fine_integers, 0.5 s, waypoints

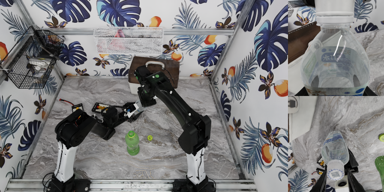R 373 -58 215, 29 19 -94, -89 -31 -34, 36. L 404 -31 114, 60 -80 -3, -75 -55 -37, 60. Camera -122 -60 885, 62 0 -78, 0 -100 0
37293,-5757,21522,-23014,16129,-1900,3640,40426,-3112,11418,16041,-12214,18832,5996

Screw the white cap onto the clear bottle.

37388,-5727,21691,-22912,16114,-1803,4766,40535,-2983,11679,15922,-12151,18999,2012
